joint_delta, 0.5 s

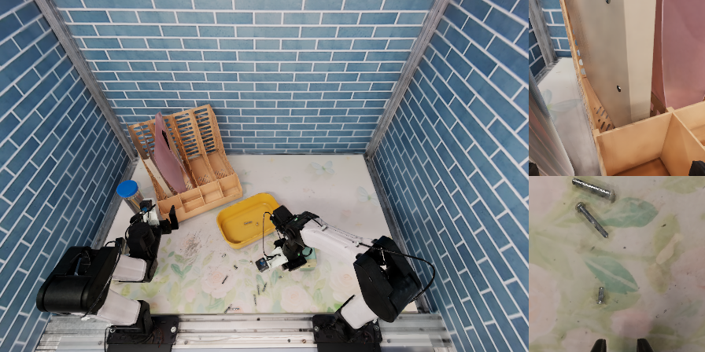R joints 38 88 53 -53 -13 -80, 182 -122 61, -10 20 -97, 89 45 0, 22. L joints -1 88 11 64 -8 0, 361 323 118, 97 12 -20, 12 -99 -3, 93. Camera -122 -51 901, 63 -1 -77, -1 -100 1

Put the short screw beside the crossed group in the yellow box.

R515497439559485510501
